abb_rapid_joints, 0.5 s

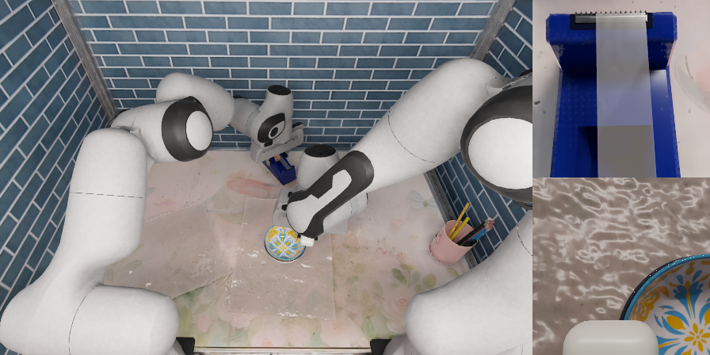R joints 1 9 34 -154 3 152 -94, 304 -73 105, -18 1 -98, 17 99 -2, 37. L joints -5 55 -25 -84 28 132 153, 643 5 63, -1 -1 -100, -54 84 0, 57. Camera -142 41 863, 65 0 -76, 1 -100 0
T_ROB_R: MoveAbsJ [0.9,8.5,33.6,-153.7,3.4,152.5,-94.1], vmax, fine, tool0;
T_ROB_R: g_MoveTo 37.2;
T_ROB_L: MoveAbsJ [-4.6,55.0,-25.4,-83.9,27.7,132.3,153.1], vmax, fine, tool0;
T_ROB_L: g_MoveTo 57.1;

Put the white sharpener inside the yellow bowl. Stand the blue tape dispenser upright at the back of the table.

T_ROB_R: MoveAbsJ [7.9,17.6,31.4,-146.1,-9.5,154.2,-89.7], vmax, fine, tool0;
T_ROB_R: g_MoveTo 29.5;
T_ROB_L: MoveAbsJ [-1.8,57.0,-29.1,-83.3,33.1,131.5,150.8], vmax, fine, tool0;
T_ROB_L: g_MoveTo 77.7;
